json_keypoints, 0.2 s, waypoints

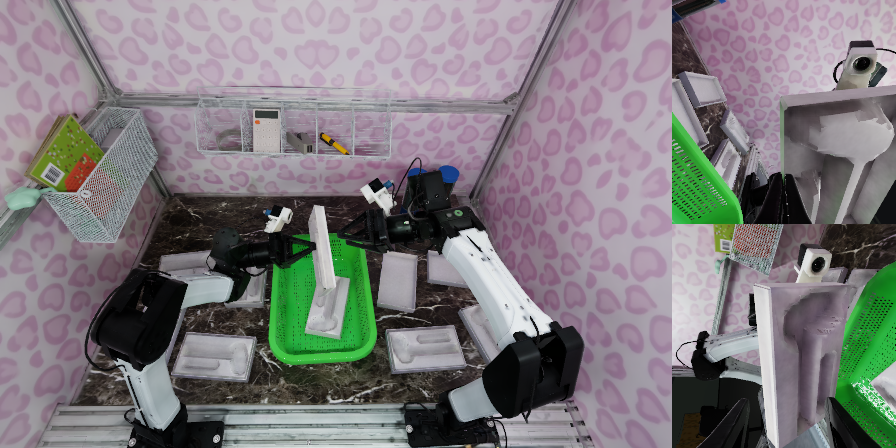R 304 -82 337, 10 94 -34, 33 -35 -88, 53. L 347 -2 251, 5 -99 11, -34 9 94, 1. Camera -109 -32 876, 64 -4 -77, -5 -100 1
{"right": {"points": [292.3, -194.1, 377.6, 292.5, -68.9, 368.9, 316.4, -94.6, 305.0]}, "left": {"points": [340.6, 116.8, 237.3, 343.2, -1.4, 260.8, 350.5, -3.2, 240.7]}}

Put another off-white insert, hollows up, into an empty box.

{"right": {"points": [290.6, -174.7, 370.5, 289.5, -49.5, 360.2, 314.8, -76.5, 296.1]}, "left": {"points": [341.2, 116.6, 237.6, 343.8, -1.6, 260.6, 350.7, -3.4, 241.9]}}
